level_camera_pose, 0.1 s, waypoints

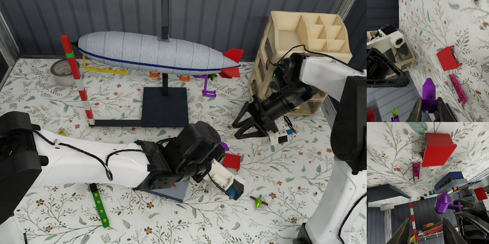R 175 575 444, -72 68 -16, 2 -21 -98, 38. L 117 582 375, 60 57 57, -46 82 -34, 18. Camera 696, 4 78 63, 100 -5 0
R544644361428568484502479402038 L529646344560557557454582466018

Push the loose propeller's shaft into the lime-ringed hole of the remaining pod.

R543642359428566481502474403038 L529645348559554560448582477005
